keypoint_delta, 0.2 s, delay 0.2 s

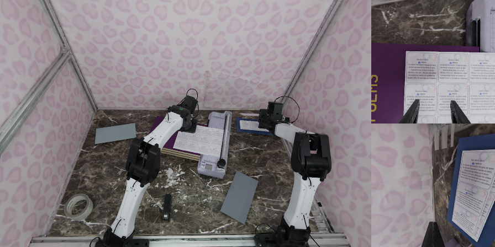R 449 777 727, 12 58 80, -3 81 -58, 1. L 37 773 623, 16 89 43, 97 -7 -23, 41. Camera 889, 2 76 65, 100 -3 0

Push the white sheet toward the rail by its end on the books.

R501545505533513482532505485 L467529511480516478472505482
